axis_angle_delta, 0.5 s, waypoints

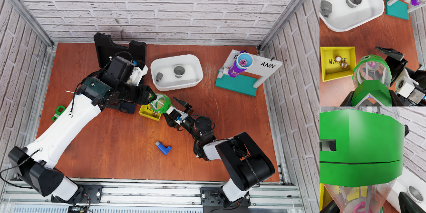R 358 -73 119, 71 70 -12, 68 -61 40, 69. L 353 11 230, 20 -61 -77, -28 -79 55, 43. Camera 67 -30 911, 34 0 -94, 2 -100 1

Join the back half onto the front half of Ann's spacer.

right position: -3.1 -3.9 0.1; rotation: -0.72 -0.15 -0.68 4.2; gripper: 7.0
left position: 0.9 -0.1 0.3; rotation: -0.26 0.33 0.91 7.2; gripper: 0.0
